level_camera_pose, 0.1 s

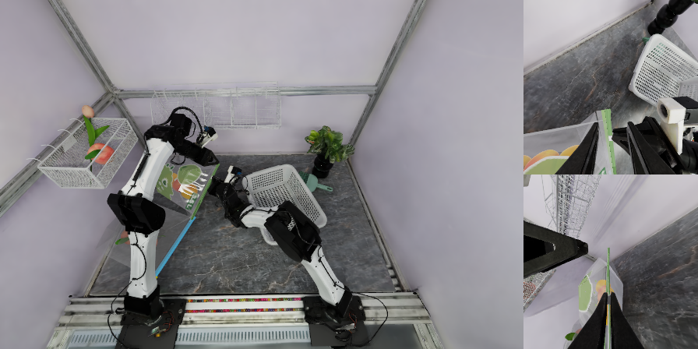R -207 639 505, -52 11 85, 54 81 22, 7. L -208 572 549, 53 80 29, 72 -24 -65, 34. Camera 791, 0 77 64, 100 0 0
R448660376448511585554581522007 L448643387553580529572476435034

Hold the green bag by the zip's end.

R448661376448512584554581522002 L449647391553579531572477435034
